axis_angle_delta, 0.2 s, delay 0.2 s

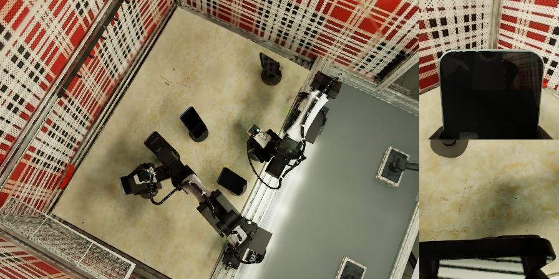R 117 -69 139, 60 -11 -79, -18 -98 0, 76. L 464 297 165, 67 72 -20, 74 -67 6, 71. Camera 125 331 1563, 11 -22 -97, -89 -46 0

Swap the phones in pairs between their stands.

right position: 0.0 0.0 0.0; rotation: -0.16 -0.02 0.99 0.3; gripper: 3.0
left position: -0.7 0.4 -1.4; rotation: 0.61 0.71 0.34 2.6; gripper: 3.0
